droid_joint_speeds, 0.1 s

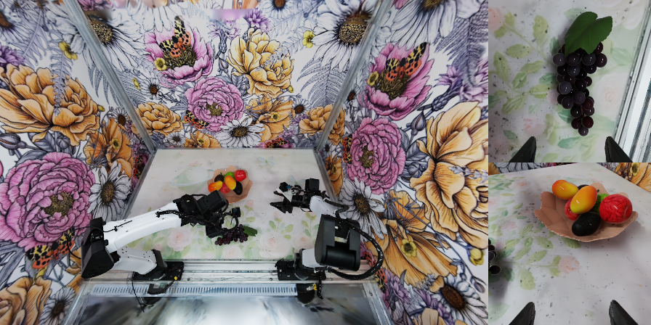R joints -12 82 41 -29 -63 -67, 283 -208 128, 33 85 -42, 93 -37 -1, 63. L joints -57 80 62 -51 7 18, 145 31 139, 8 -37 -93, -98 -22 1, 62. Camera -131 -58 889, 65 0 -76, 0 -100 0

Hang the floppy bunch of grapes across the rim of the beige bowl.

[0.00, 0.00, 0.00, 0.00, 0.00, 0.00, 0.32, -0.08, -0.02, -0.03, 0.01, -0.06, -0.07, 0.34]
